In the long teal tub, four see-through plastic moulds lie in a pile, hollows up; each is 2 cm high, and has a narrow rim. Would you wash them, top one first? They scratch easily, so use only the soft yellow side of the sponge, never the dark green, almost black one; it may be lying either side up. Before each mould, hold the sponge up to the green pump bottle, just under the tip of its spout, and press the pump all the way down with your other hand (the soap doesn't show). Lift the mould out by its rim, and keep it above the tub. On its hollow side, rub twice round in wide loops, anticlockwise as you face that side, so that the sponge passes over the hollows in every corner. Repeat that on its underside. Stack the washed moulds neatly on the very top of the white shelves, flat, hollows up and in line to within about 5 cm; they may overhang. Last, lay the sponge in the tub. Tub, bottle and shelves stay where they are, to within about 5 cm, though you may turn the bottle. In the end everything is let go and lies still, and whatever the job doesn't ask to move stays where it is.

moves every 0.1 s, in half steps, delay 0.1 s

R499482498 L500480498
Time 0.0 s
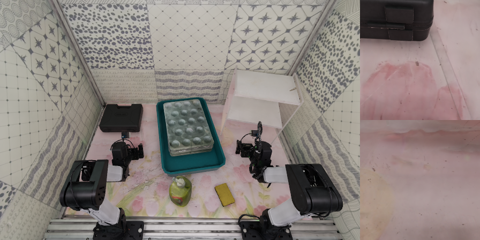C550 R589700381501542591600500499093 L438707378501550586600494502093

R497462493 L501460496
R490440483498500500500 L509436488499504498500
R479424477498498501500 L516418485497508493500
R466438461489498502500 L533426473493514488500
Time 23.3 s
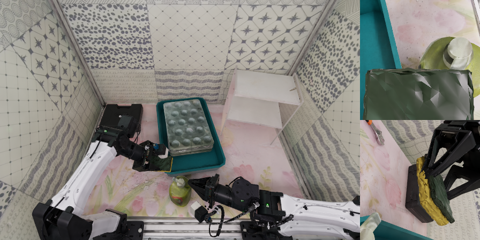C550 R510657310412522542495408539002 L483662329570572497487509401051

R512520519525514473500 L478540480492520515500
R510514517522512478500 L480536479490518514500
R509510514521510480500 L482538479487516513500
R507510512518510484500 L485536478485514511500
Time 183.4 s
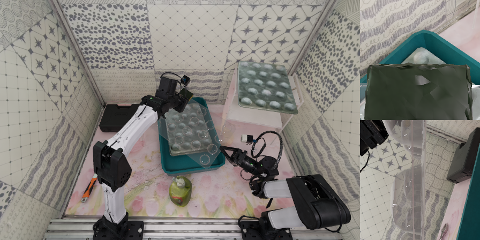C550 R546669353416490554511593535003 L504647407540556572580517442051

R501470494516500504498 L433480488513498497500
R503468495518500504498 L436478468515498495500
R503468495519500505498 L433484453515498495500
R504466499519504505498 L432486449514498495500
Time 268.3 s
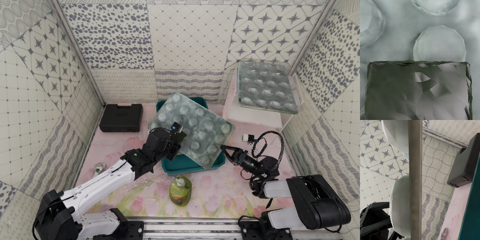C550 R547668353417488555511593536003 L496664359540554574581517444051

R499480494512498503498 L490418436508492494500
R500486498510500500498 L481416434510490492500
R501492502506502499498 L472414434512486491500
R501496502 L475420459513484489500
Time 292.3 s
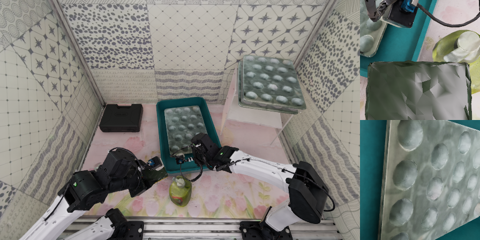C550 R518687361472574562476433570040 L477656317553572545547519414051

R506518543495524495500 L492420550530444470500
R506524543496526493500 L492414550531442466500
R500534545497524493500 L495410546529444464500
R503542540499522494500 L496410544530444462500
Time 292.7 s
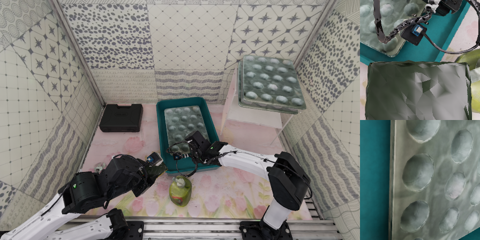C550 R518696366483580558480440577040 L477652319547565559563522425051

R506532528503516497500 L492418543525446463500
R500520527506514501500 L493426537523450464500
R496510526509510504500 L492436535519460470500
R494512523511508505500 L493444529519470474500
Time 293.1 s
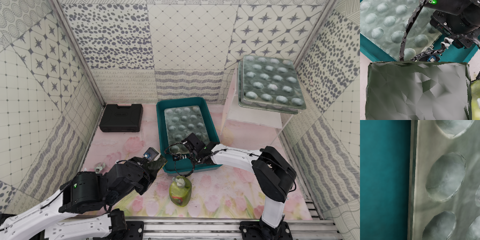C550 R519706367490583555481444581040 L477646321542558570576520438051

R497514520511506505500 L494450525516478477500
R497512520509506504500 L497452522515482479500
R495506521509506504500 L500454518513486480500
R494494523511506505500 L500456516513488480500
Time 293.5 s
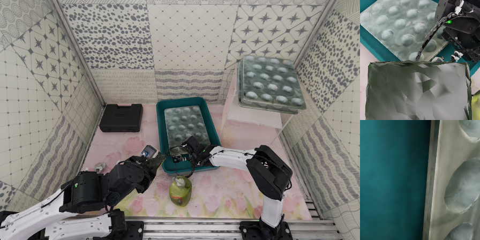C550 R519711367491583555482444581040 L476645323539555574580519444051

R495492521511504505500 L501460515512490484500
R498494518509504504500 L502470511509492488500
R498498518510504502500 L501482506506496493500
R498502518508504502500 L500492502
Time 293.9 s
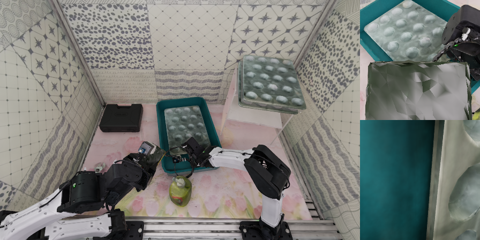C550 R519713368490582556483443581040 L477640325539549578584516448051

R498500518508504502500
R498492518508504502500
R498488516508504502500
R498484516508504502500
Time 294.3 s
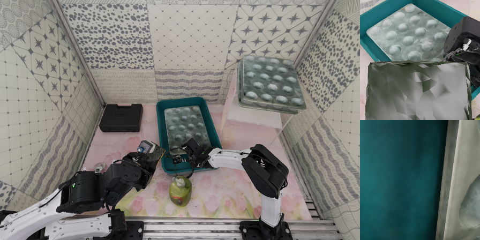C550 R519715368490582556483443581040 L476639325539547579585516449051

R498484516508504502500
R498484516508504502500
R498486516508504502500
R497488514506504501500
R496490509
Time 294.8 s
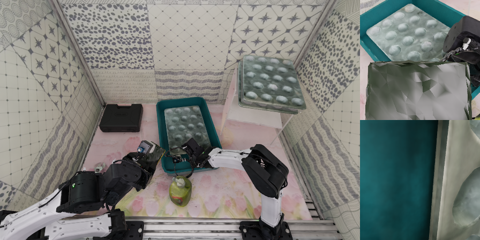C550 R519714369491581558484442580040 L476639325539547579585516449051

R496492507
R495492505
R495494503
R498498501
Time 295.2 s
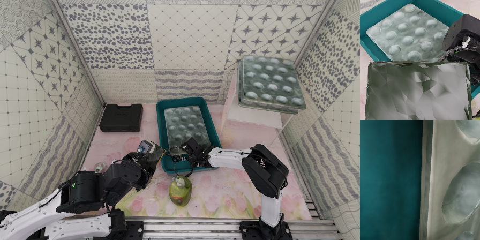C550 R519713370491580559485440579040 L476640325539547579585516449051

hold
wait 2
R497502503
R494500509
R490502514500502500500
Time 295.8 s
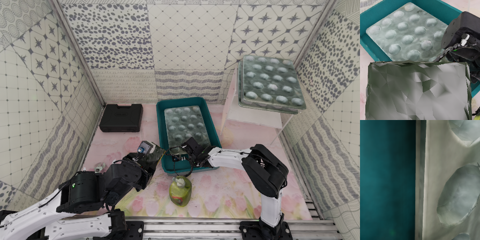C550 R518713371491580559485440579040 L476640325539548579584516449051

R492502515
R498504508
R501506506
R502508509499502498500
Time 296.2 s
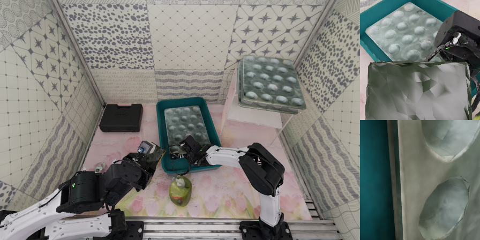C550 R516713373491579560486439578040 L476640325539548579584516449051

R503508507
R504510507
R503510507
R503508505
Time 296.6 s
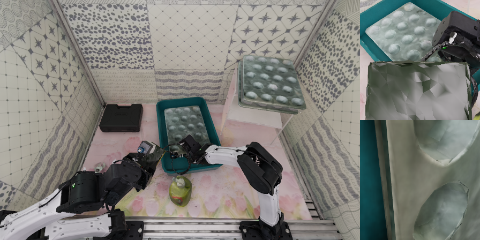C550 R516714375491580560487439578040 L476640325539548579584516449051

R501506502
hold
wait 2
R500502498498500500495
R501504496498500500495
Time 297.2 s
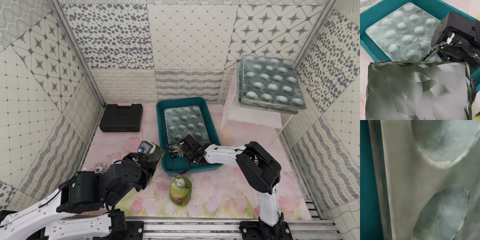C550 R516715375492580560487440579040 L476640325539548579584516449051

R501504494498500500461
R501506494498500500464
R502494490500500500479
R507486479497498497480
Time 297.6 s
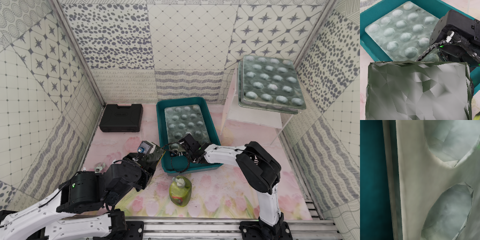C550 R516713377492578562488437577021 L476640325539548579584516449051

R507462479502498499481
R507438479508498500481
R506420483514498501490
R507414487520498503483
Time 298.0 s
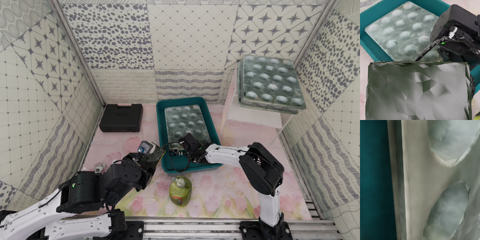C550 R516707377493575566489434574017 L476640325539548579584516449051

R506416491524498504486
R505418495528496503488
R502416499534496502489
R501412504540496503491
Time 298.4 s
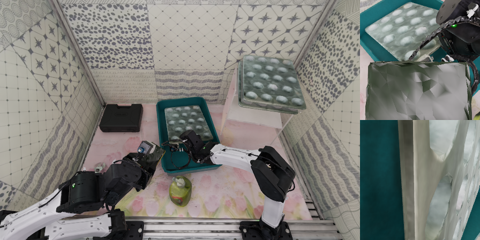C550 R516694378491565576491424564010 L476640325539548579584516449051

R507404497538490505492 L520498511
R514396491532484505493 L538498521
R513412487523484506494 L540498522
R523424483525476506495 L545498527
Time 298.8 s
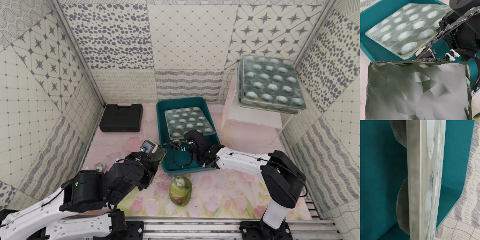C550 R517683379487552585490414551005 L479640326539549578584516448051

R533448475528468504500 L545496529
R544460469534462504500 L544494531
R542450469542458506500 L546494529
R530442470549456510497 L545492529
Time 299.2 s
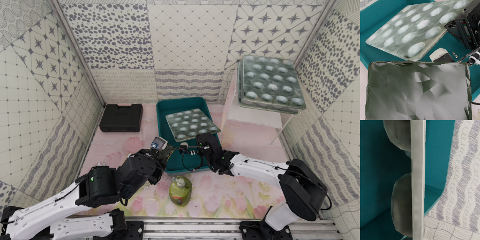C550 R526680375478544587484411542004 L485641329538550578584517448051

R522432468555454513497 L541488528503498495500
R516420469558454514498 L539482528503498495500
R514408466562452517497 L539482528503498495500
R510400465564450517497 L537480527503498495500
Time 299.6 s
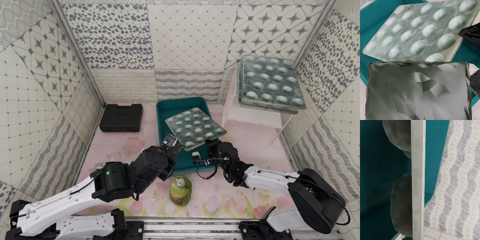C550 R535683370463534586477406527004 L492642332537551578583518448051

R507400461564448517497 L537482527503498495500
R504402456564446515497 L538484530503498495500
R502404449563446513497 L540490530
R504406441563444511497 L538494532
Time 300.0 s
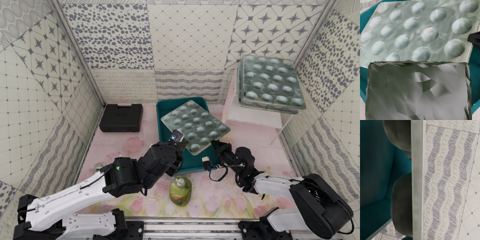C550 R541680368446518582478403506004 L498641336537550578584518448051

R503410435564444509497 L536498531
R495420441554454507497 L525498526
R491430440548458505497 L519500523
R493440443543464502497 L517502523
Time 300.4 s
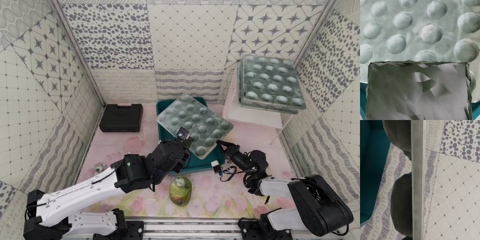C550 R544674364432501573482403485004 L502642339537550578584518448051

R499452444539468501497 L515508524
R501460453535476500497 L513512522
R498464454531478501497 L510518519
R498466456529480501497 L508524516
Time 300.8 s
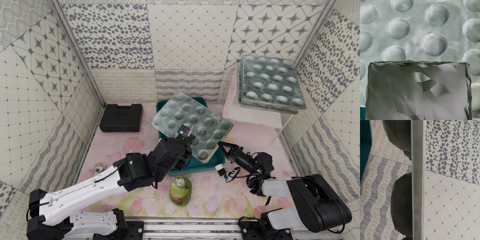C550 R545670360424493564486405473004 L504641341538548579584516449051

R502468457529484501497 L507530516
R503470460527484498497 L507532516
R503472460525486498497 L505532515
R502474466523488499497 L505526514
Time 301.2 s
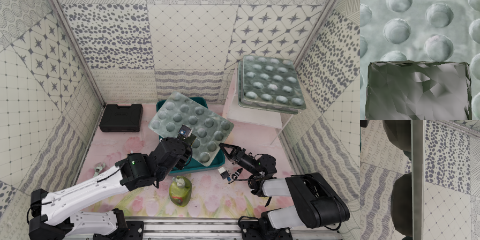C550 R546669357420489559487407466004 L505643342539548579584516449051

R499478471518492500497 L504522511
R498480475516494500497 L504516511
R499482479515496499497 L502518511
R498484481512496501497 L500518508
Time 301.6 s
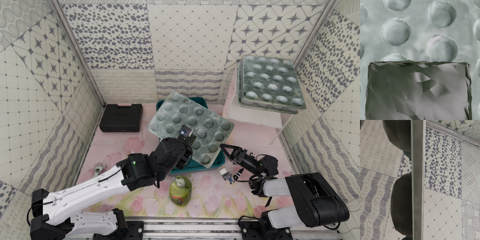C550 R546668355418487556488408462004 L505644342539548579584516449051

R498484481512496501497 L500518508
R499486485510498500497 L501516506
R500488490508498500497 L501510504
R501490494506500499497 L501504502
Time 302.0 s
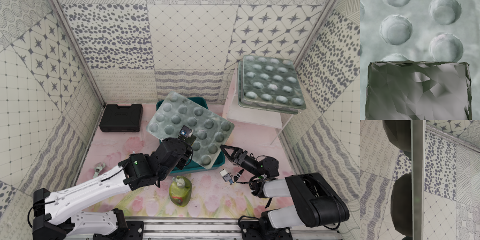C550 R546667353417486554489409459004 L505646343538549579584517449051

R501492496
hold
hold
hold
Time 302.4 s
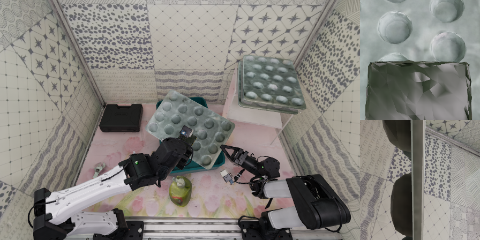C550 R546665352417484553489411456004 L505646344538548579584517449051

hold
hold
hold
hold
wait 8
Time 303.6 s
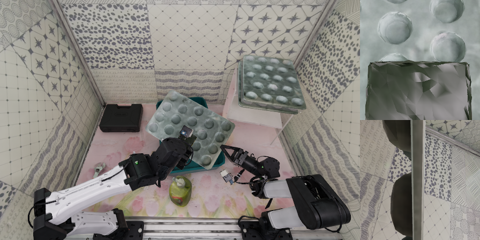C550 R546666352417484553489411456004 L505646344538548579584517449051

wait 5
L485498527
L473498553
L469496563
L477494562500506498500
